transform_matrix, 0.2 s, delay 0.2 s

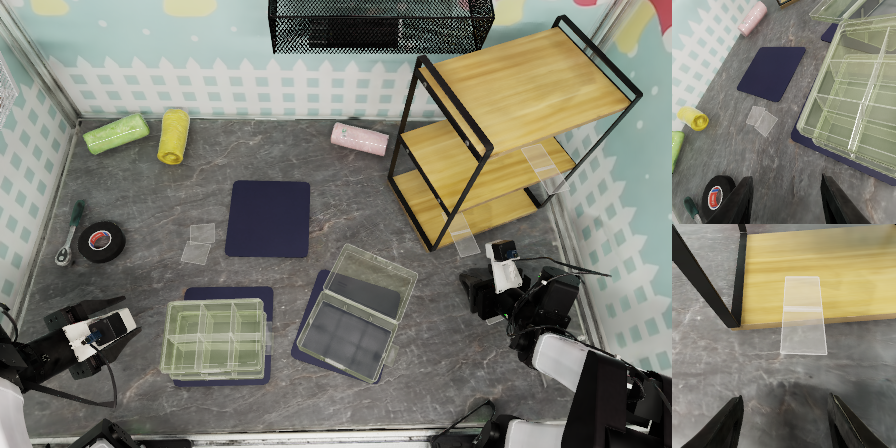R 322 -330 40, 76 27 -59, 31 -95 -4, 61. L 202 296 167, 63 -55 -56, -78 -42 -46, 50. Camera -5 -3 863, 47 -5 -88, -2 -100 4
right matrix: 0.566 0.307 0.765 0.322 0.153 -0.951 0.269 -0.330 0.810 -0.036 -0.585 0.040; gripper: 0.061
left matrix: -0.017 -0.780 0.626 0.202 -0.721 -0.424 -0.548 0.296 0.692 -0.461 -0.555 0.167; gripper: 0.050

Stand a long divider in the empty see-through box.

right matrix: 0.513 0.257 0.819 0.346 0.132 -0.966 0.220 -0.341 0.848 -0.005 -0.530 0.043
left matrix: -0.017 -0.779 0.626 0.202 -0.722 -0.424 -0.547 0.296 0.692 -0.462 -0.555 0.168
